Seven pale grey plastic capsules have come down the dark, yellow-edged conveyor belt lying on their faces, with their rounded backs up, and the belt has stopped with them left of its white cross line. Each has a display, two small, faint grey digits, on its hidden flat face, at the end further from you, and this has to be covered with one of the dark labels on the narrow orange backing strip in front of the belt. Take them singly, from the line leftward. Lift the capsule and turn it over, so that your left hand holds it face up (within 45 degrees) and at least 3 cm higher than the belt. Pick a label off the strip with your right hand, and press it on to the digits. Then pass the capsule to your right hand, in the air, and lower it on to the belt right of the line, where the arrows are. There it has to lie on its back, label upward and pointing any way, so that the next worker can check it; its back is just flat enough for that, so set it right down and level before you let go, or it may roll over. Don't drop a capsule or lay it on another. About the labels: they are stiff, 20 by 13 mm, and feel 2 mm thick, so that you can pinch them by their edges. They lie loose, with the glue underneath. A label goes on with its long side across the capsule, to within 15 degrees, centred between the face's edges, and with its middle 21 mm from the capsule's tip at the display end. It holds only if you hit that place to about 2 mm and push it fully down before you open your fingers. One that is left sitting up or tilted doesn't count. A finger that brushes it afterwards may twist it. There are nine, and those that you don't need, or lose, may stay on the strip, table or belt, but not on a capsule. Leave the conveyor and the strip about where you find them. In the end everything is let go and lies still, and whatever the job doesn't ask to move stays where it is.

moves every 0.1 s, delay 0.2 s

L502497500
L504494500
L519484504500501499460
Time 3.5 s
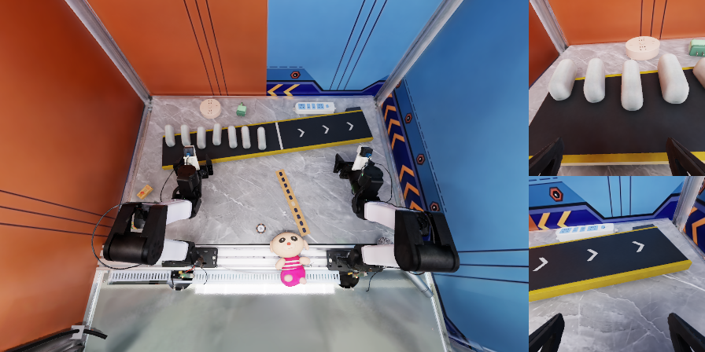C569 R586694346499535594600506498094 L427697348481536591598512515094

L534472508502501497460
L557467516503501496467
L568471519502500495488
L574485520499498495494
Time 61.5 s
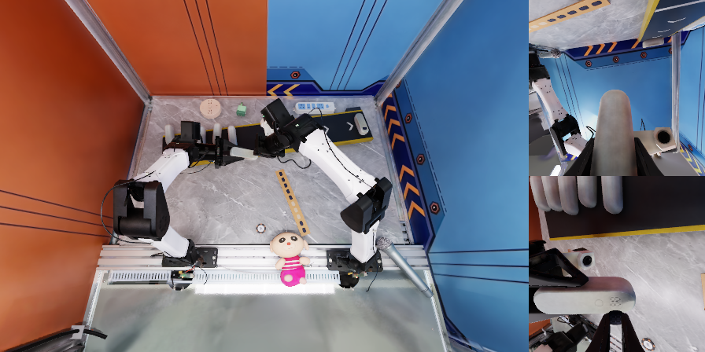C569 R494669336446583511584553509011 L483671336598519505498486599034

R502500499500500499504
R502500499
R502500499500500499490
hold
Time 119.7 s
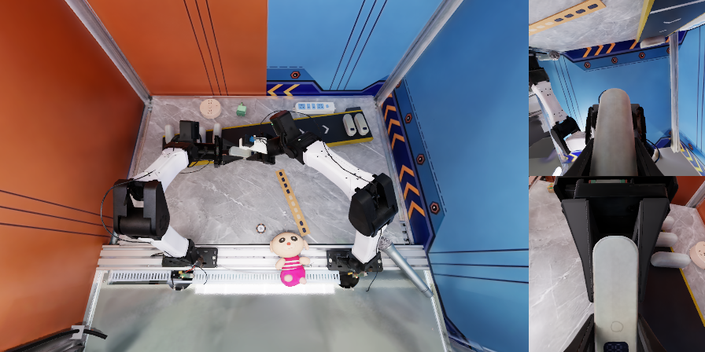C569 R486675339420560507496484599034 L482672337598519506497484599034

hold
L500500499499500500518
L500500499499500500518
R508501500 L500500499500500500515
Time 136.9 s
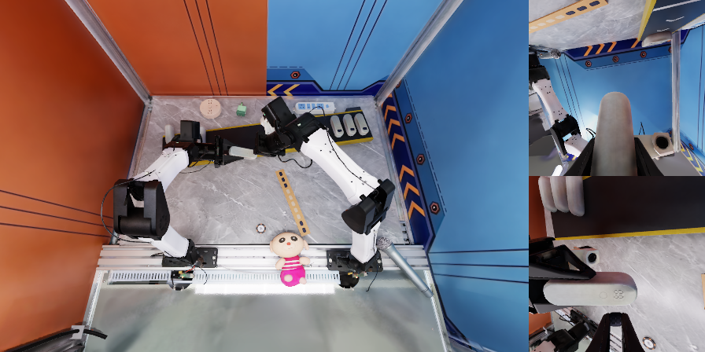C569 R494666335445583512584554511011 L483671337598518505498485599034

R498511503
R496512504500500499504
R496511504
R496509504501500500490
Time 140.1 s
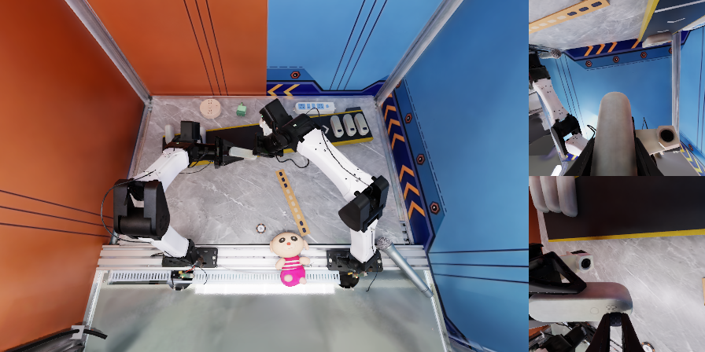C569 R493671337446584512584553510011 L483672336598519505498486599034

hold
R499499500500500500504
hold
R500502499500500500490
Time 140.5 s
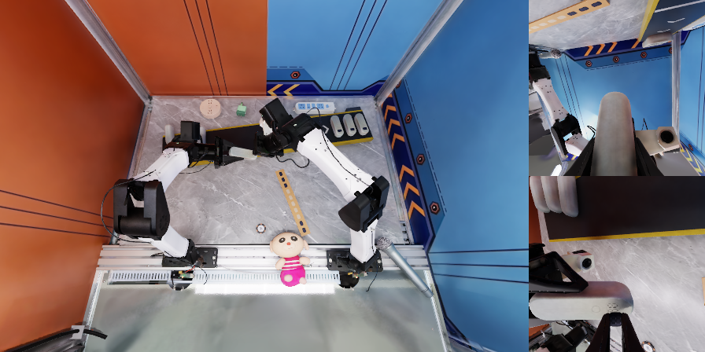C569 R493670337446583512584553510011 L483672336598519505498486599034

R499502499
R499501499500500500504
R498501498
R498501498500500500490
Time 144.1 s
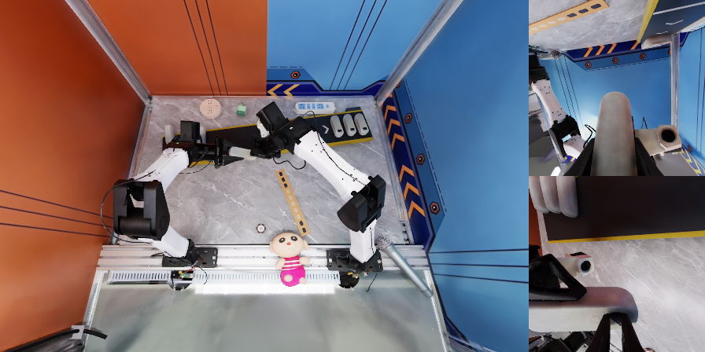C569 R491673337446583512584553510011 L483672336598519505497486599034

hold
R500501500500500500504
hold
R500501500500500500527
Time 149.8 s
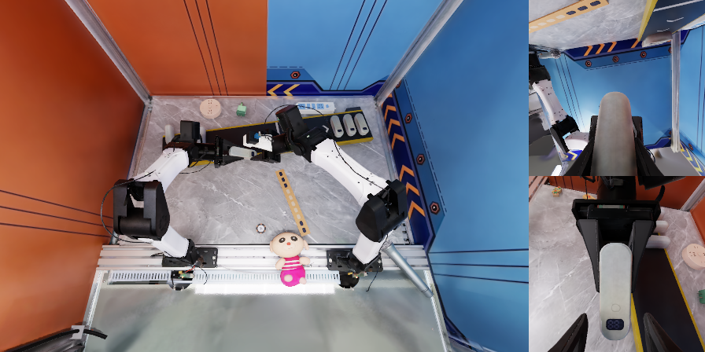C569 R488669338420560507496482598051 L483671336598518505498485599034

R494521503498502498500
R496520503498502498500
R497519502498501498500
R498515501
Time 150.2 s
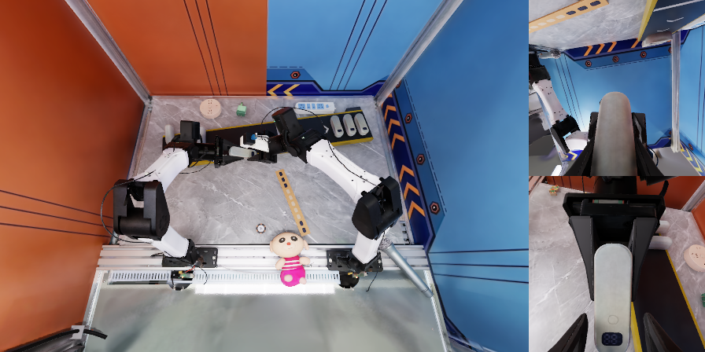C569 R487671339420560508496482598051 L483671336598518505498485599034

R499507501499501499463
R500500500500500500463
R500497500500500501479
R500497501501500501481
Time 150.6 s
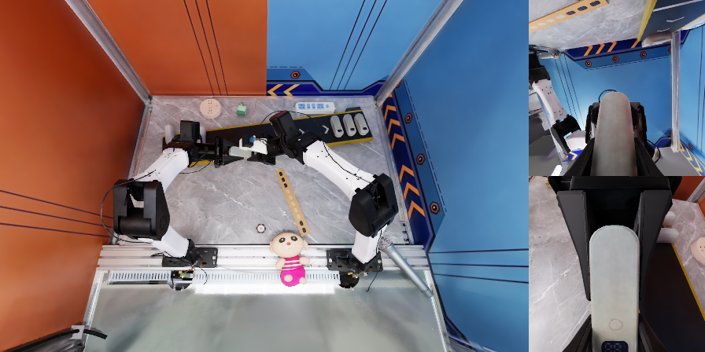C569 R487676339422562507496485599034 L483671337598518505498485599034

R500497501501500501481
R500497501501500501481
R500497501
R500497501
R500497501
R500497501
R500497501
R500497501
R500497500
R500497500
R500497500
R500497500
R500497500
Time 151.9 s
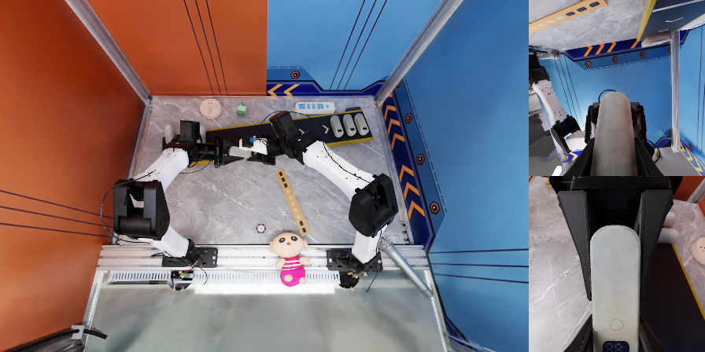C569 R486676339421561507496484599034 L483671337598519505497485599034

R500497500
R500497500
R500497500 L500499500499500500518
R500497500 L500499500499500500518
R507497500 L500499500500500500515
R514498499
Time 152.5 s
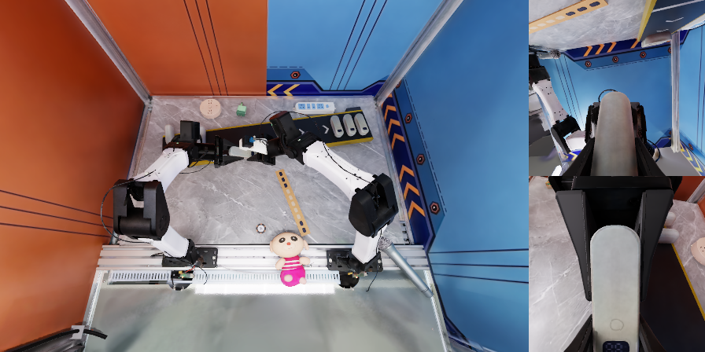C569 R486676339421561507497484599034 L483671336598518505498486599051

R526498498
R536493499
R544488504500502500490
R546487505499504500490 L499501502503499502500
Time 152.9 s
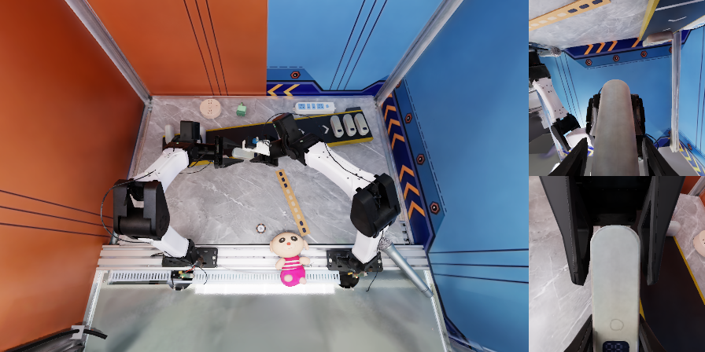C569 R492679340423563508499485599034 L483671336598518505498486599051

R556492514493516497490 L499501502514497507500
R568498523488526494490 L499501502523496512500
R576506530482538490490 L498502502541494522500
R580511535478546488490 L497500504554493530500
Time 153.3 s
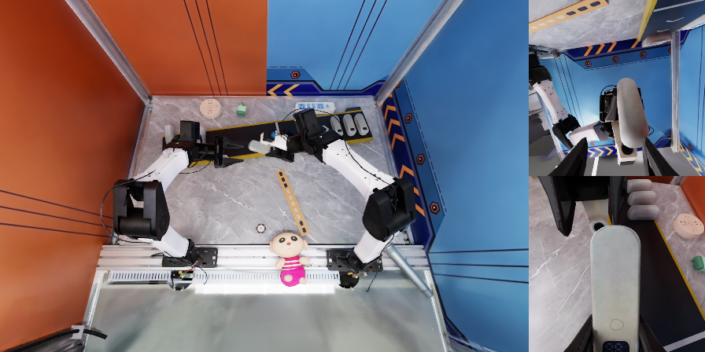C569 R509676346425564518513487598034 L482672336598521507497480598051

R582515536476551487490 L488503512563492538500
R582513539476554486490 L478505522567492543500
R582516543476556486490 L461510535566492548500
R583526543474557486490 L448512542565493552500
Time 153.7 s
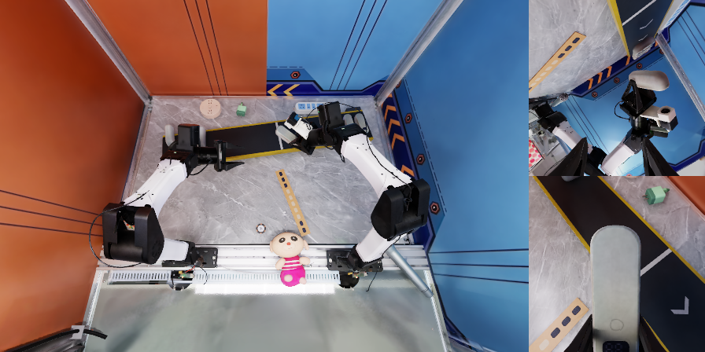C569 R534677359447576537557500582034 L482671335588540527507435575051

R584539537472554486490 L439513547561494556492
R583544532472550487490 L434512548559494560492
R570543521477538489490 L430511549555493563495
R555539511482528491490 L430508549552493566500
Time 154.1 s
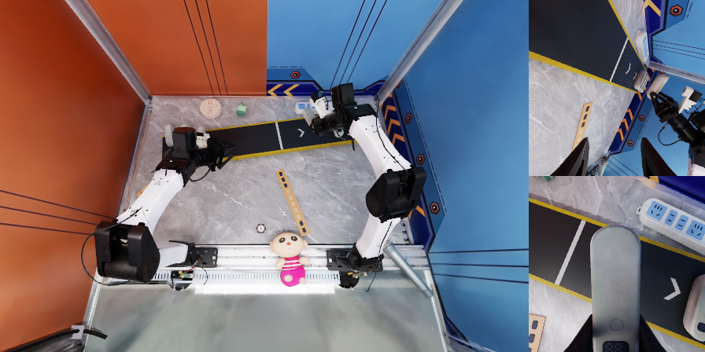C569 R560684378481589541594504535034 L466679347559555559548417529044

R533530497486516494490 L430506549547492568500
R518519493490508496490 L430506550544490569500
R506511493493503497490 L431513547536488564500
R503507494495501497490 L433516543530486558500
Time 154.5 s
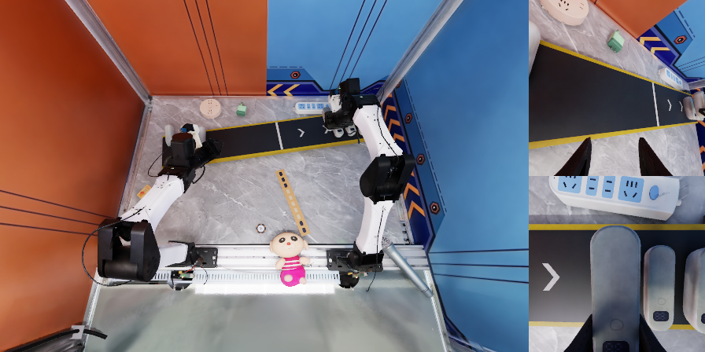C569 R571691381492594535599502517034 L451686357529554579585447505044

R503506496496500497490 L443507537524488543500
R503508495496500498490 L452499531521490531500
R502508495496500498490 L466487522517492519500
R502507496496499498490 L477483514514494512500
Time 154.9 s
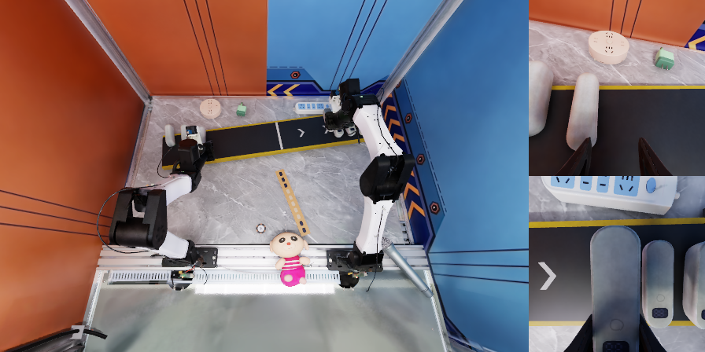C569 R571691380492594534599502516034 L434698367500547588599490505044

R501506497497499498490 L485483508511495508500
R501504498 L488486505509496505500
R500502498 L488490503506496504500
L489493502505496504500
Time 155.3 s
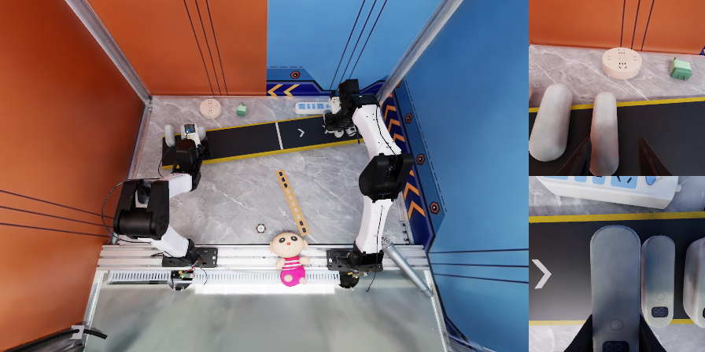C569 R572693380494595531599501515034 L432696370497540591600495505044

L489495501504496503500
L491496501504496503500
L494497501502497502500
L497498501
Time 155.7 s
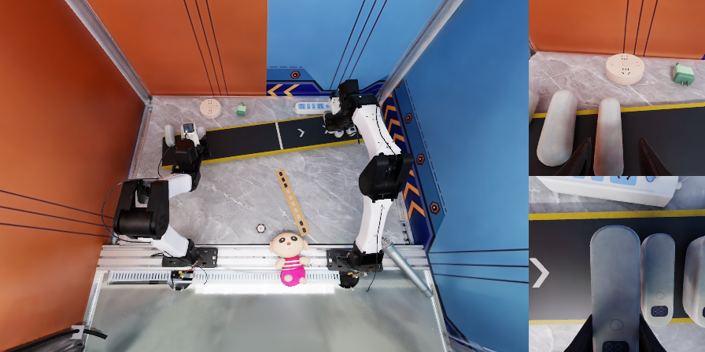C569 R572693379494595531599501516034 L430694370494538592600498507044

L499498501
hold
hold
hold
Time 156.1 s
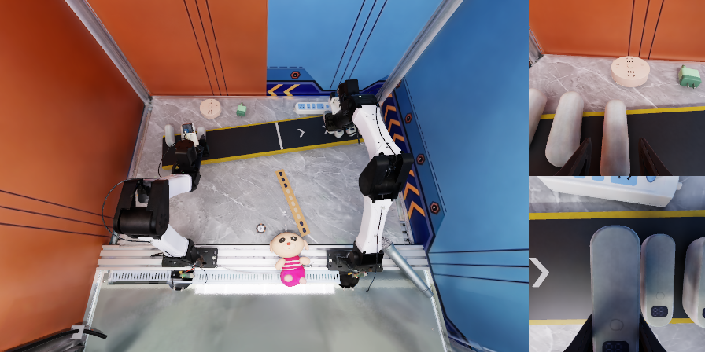C569 R572693379494595531599501516034 L429694370492537593600499509044

R498501500
R497502500 L501500500
R497506501 L500504502
R496510502 L500507504500501499500
R498516503 L500515509
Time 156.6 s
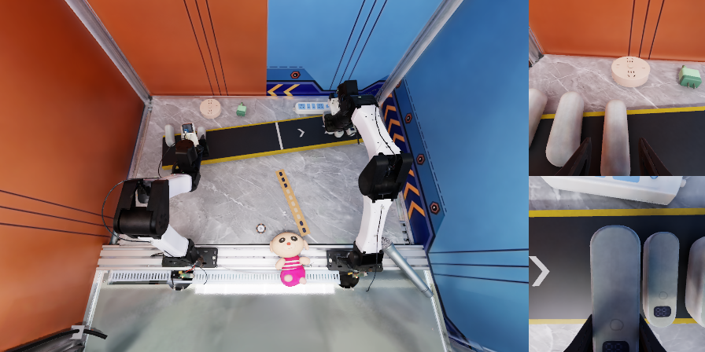C569 R571694379494595530599501517034 L429694370492537593600499509044

R499518504 L500520513
R500520505502502501490 L500520517
R500518506503502501490 L500516520504501499500
R500512508504502501490 L501508519505501499500
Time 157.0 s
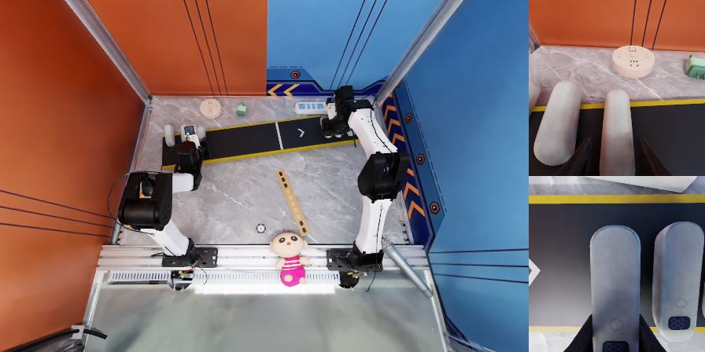C569 R570701377494596527598501517034 L429704371491541591600500510044

R500510507503502501490 L501502516505502499500
R501506506502502501490 L502496511505502499500
R501506502 L502494508504502499500
R501505501 L502495506503502499500
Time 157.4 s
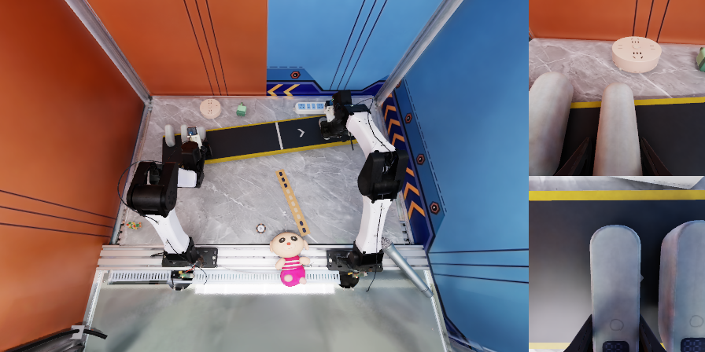C569 R570704379494595531598501517034 L428708375491539592599499510044

R501505500 L503495505503502499500
R501505500 L503496505
R501506500 L502496505
R501505500500502500514 L502497504501501500471
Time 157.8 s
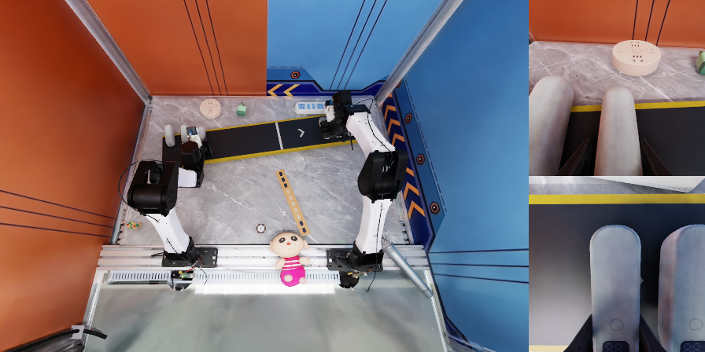C569 R570704379494595531599501517034 L428707376491537592599499510044

R501505500500501500512 L501498502501501500471
R501505498499501500510 L501499501500501500481
R501502499 L501499501500500500481
L501499501500500500481
